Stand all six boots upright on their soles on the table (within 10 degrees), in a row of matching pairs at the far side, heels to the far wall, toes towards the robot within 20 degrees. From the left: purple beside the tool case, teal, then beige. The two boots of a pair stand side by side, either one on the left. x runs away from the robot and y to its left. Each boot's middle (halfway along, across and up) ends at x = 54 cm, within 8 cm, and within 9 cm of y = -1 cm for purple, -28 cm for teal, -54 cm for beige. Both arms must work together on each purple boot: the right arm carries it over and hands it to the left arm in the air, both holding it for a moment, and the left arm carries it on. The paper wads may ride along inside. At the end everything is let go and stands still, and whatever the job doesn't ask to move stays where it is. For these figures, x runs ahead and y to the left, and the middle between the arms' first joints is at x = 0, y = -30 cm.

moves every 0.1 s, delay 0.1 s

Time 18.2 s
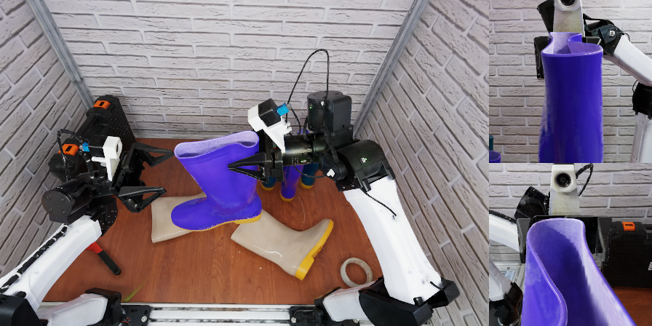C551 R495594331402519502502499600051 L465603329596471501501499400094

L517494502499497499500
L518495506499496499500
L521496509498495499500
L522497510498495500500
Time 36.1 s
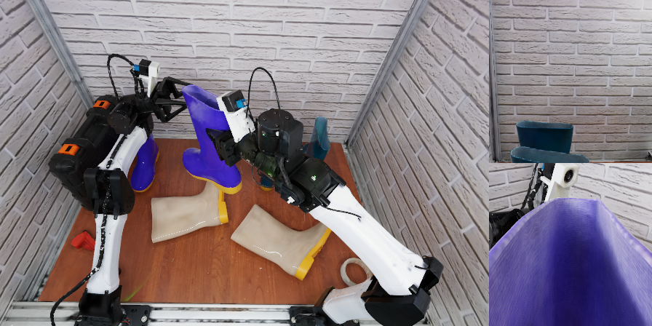C551 R487599360433516572572493569051 L466607399597476495494496400089

R499458519511478517490
R501454519513478518490
R505451518515477519490
R508452518516476518490
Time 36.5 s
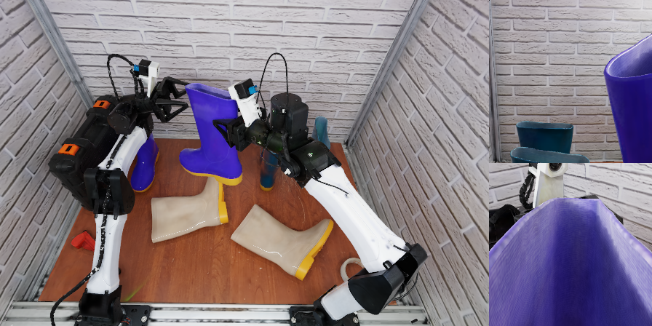C551 R490603373422516561562504579051 L466607399597476495494497400089

R511454517517475517490
R512456516517474516490
R506458503516479513490
R506462501516478511490
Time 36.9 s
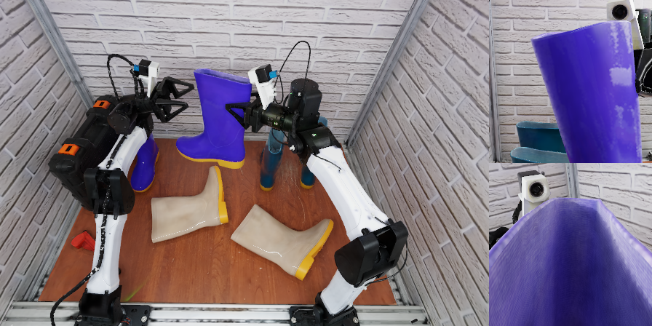C551 R496602386412504547547510588051 L466607399597476495494497400089

R507466500515478510490
R506468499514480509490
R506477502513482507490
R505483503511485505490
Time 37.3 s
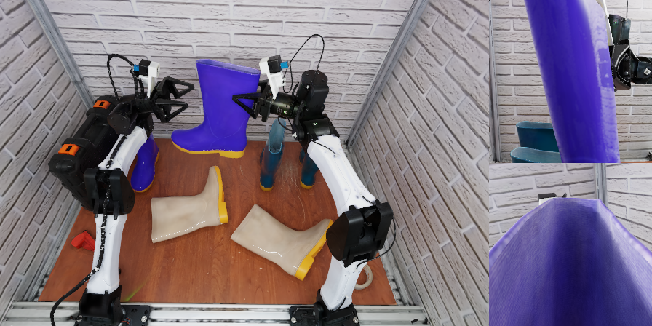C551 R499599391405494529529508595051 L466607399597476495494497400089

R502485503510486504490
R501487502509489503490
R499489500507492503490
R498490500506494503490
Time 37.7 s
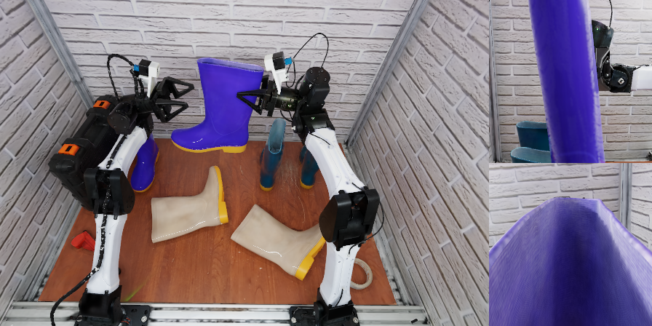C551 R500599395401491514514504599051 L466607399597476495494497400089

R497491501505496503490
R497492504504497502490
R498493507503498503490
R498494508502500503490
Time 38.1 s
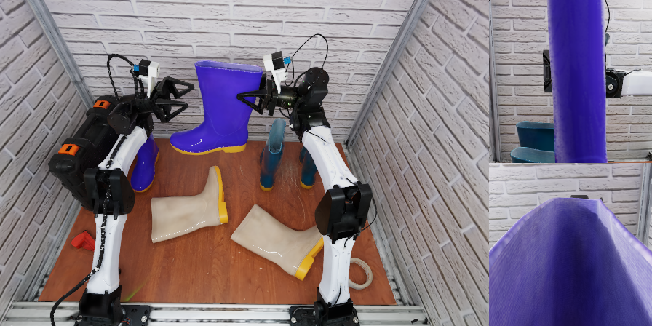C551 R499600394401491504504500600051 L466607399597476495494497400089

R499494507501502503490
R499493506500504503490
R499490506500505504490
R499488507500506504490
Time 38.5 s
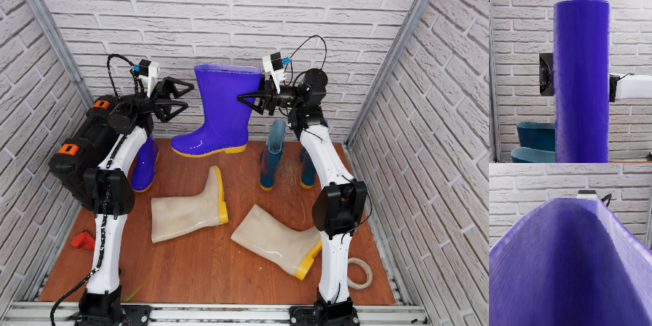C551 R499601395400491499500499600051 L466607399597476495494497400089

R499489507500506504490
R499490508500506504490
R499492509499506504490
R499494510499506504490
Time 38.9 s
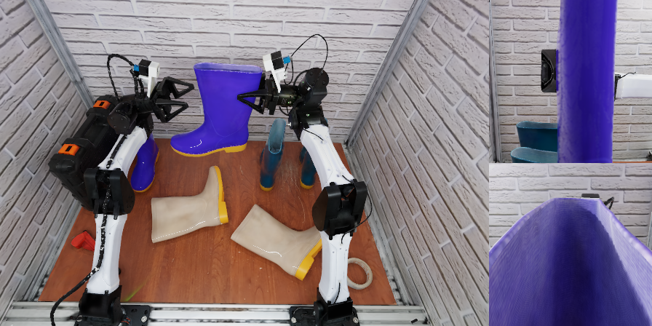C551 R499600394400491499499498600051 L466607399597476495494497400089

R499494509499506504490
R499496508499505503490
R499498506500504502490
R499499503
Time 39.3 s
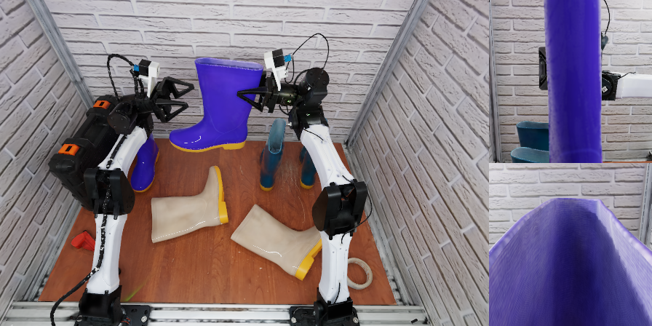C551 R499598396401489504504499600051 L466607399597476495494497400089

hold
hold
R500502499
R500502499
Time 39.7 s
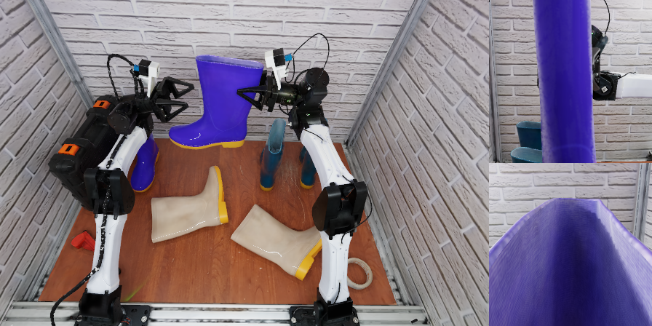C551 R500598397401487506506499600051 L466607399597476495494497400089

hold
hold
hold
hold
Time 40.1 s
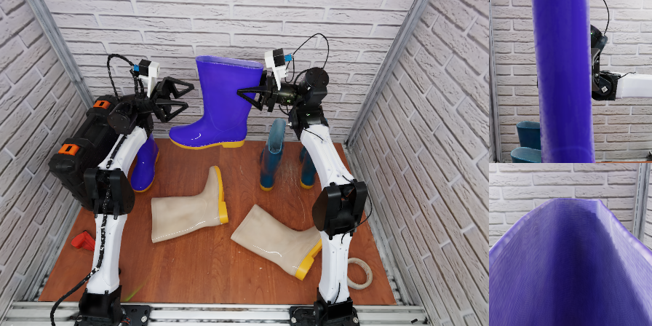C551 R500598397401488506506499600051 L466607399597476495494497400089

hold
L503494500499498501500
L506488499498497501500
L511480498497497501500
L515469492501497502500
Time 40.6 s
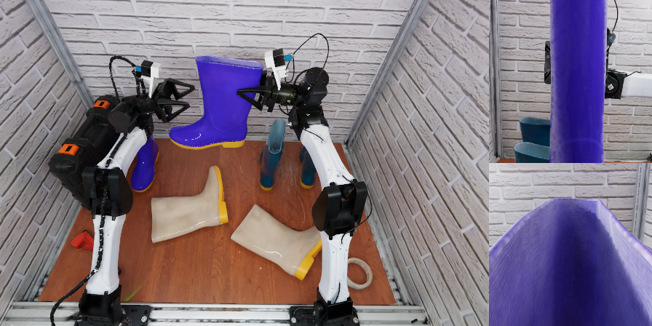C551 R500598397401488506506499600051 L467608401597476498496493400089

L520467490502497501500
L523473493501497501500
R500499498 L524481498
R500499498 L525487502
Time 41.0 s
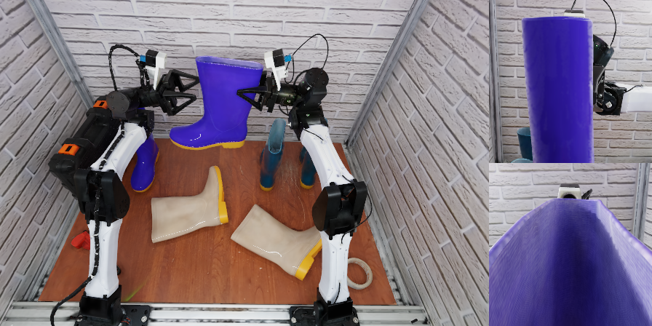C551 R500599397401488506506499600051 L473600398597478499497495400089

L524490503
L523486501
R500499498 L521484498
L520486498
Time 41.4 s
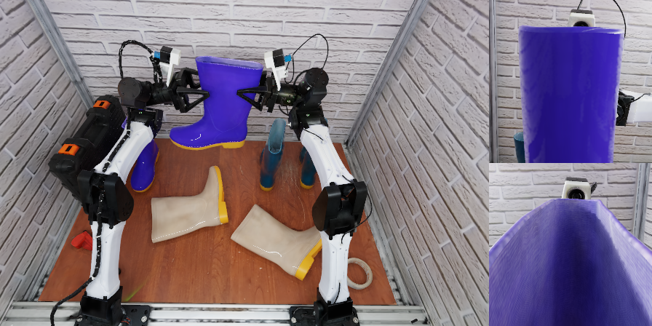C551 R500599397401488506506499600051 L482598399598479499498492400089

L518493501
L516497503
L510500504
L506505507
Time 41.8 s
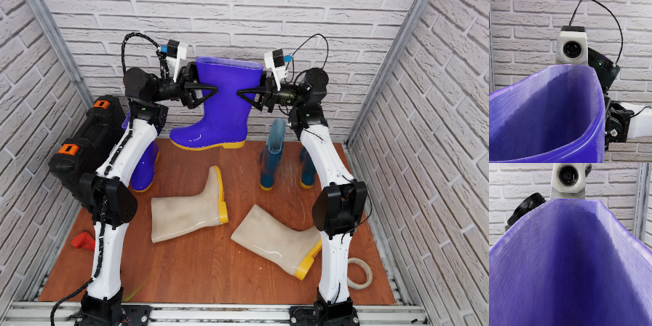C551 R499599397401488505506499600051 L487593397598478499498494400089

L503508508498499501460
L502508507499499500460
L501506505499499500460
L501505503500500500460
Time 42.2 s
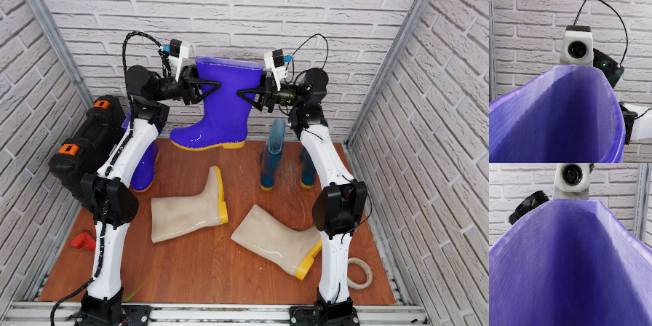C551 R499599397401488505505499600051 L488593398598478501499493400048

L501505502501500500460
L501505502500500500460
L501505502500500500460
L501505502
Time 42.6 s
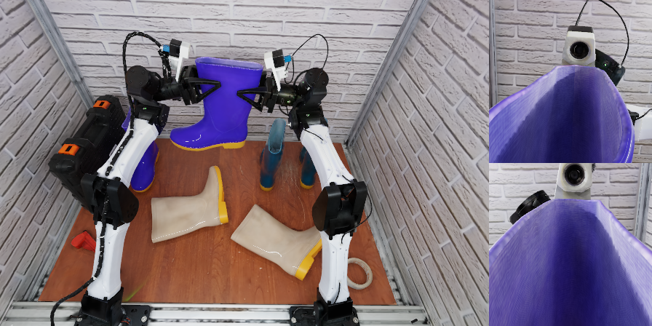C551 R499599397401488505505498600051 L488594398598478501499493400046

R500498500 L501504502
R501497500 L501503502
R500497500 L501503502
R500497500 L501503502
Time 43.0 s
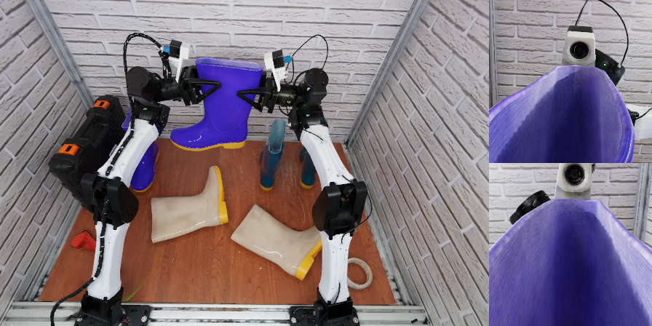C551 R500599397401489505505498600051 L488594398598478501499493400046

R500497500 L501503502
R501497500 L501503502
R500497500 L501502502
R500497500499500500530 L500502502
R500497500499500500530 L501502502
R500498499499500500526 L500502501
R499510499498497498500 L498489493
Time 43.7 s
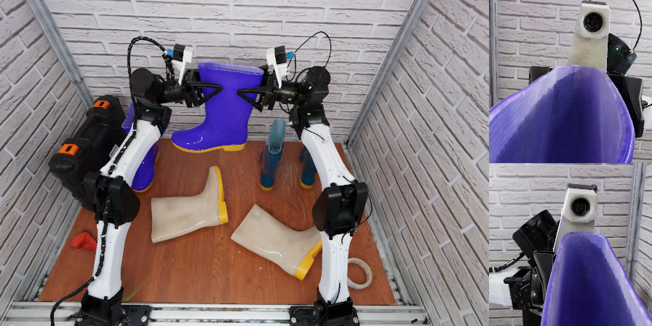C551 R500595397401485508509497600079 L489600401598480501499489401046

R497519501497495496500 L494472486505499497490
R497520500498495496500 L493468485506499496490
R497520500498495496500 L493469485506499496490
R506519502497496497500 L494470485506499496490
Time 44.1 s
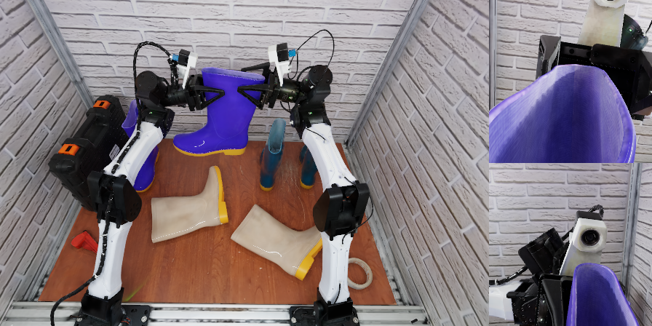C551 R500594397402485509509497599080 L490603402598482500498487401046

R516515503497497498500 L495472486507498497490
R529512504497501500500 L485475492507497497490
R541510506497505501500 L475481498506496497490
R539506506497506501500 L474492504504496498490
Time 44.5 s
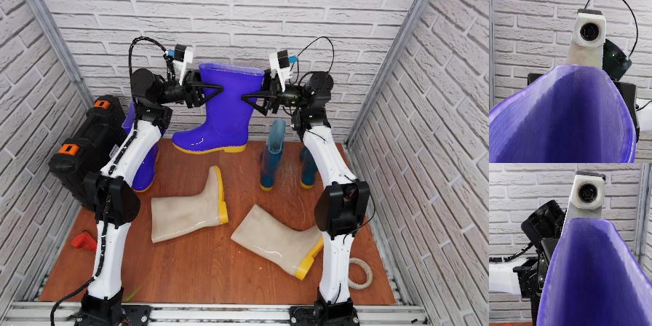C551 R504600397401488505505500600080 L488597399598479500498491400046

R537501502498509502500 L470508518502492498490
R533499498498512503500 L469522528501488498490
R527499497497512503500 L476527529499489498490
R527501501497516502500 L477531533501485498490
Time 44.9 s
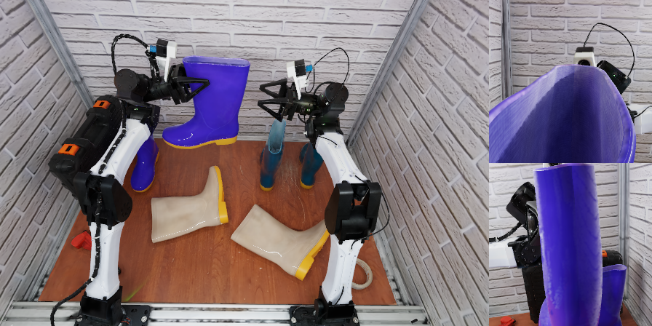C551 R516606397401489513512507599080 L479595402597477507506494400046

R527507507496520502500 L478532534503482497490
R523512510495519502500 L481528529504483498490
R524518511494522500491 L479528529505481498490
R526523511492525499491 L476528529507478499490
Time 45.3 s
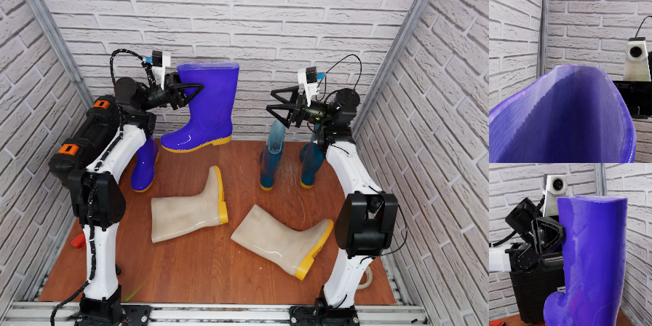C551 R522608395404490526525511596078 L473604410594475522520492402046

R522520510493521499495 L480523521506482499490
R525520508493523497500 L478524521507480500490
R527523507493525496500 L477526521507478500490
R530531504490528494500 L474531522508476501490
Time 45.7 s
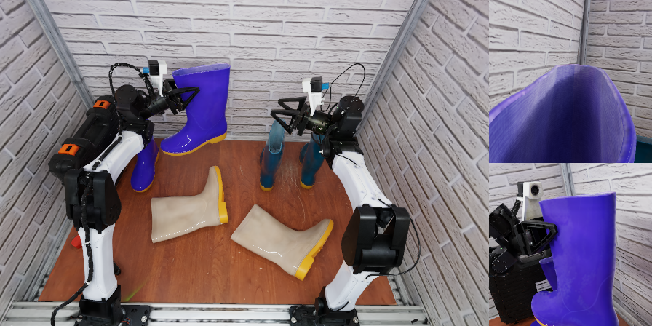C551 R527613394410494543541517589072 L467612418588473539539492408046

R532531502490529493500 L472532522508474501490
R533531501490529491500 L471533523509473502490
R534534501489529490500 L471531523510473502490
R535536500489529489500 L472528521511474502490
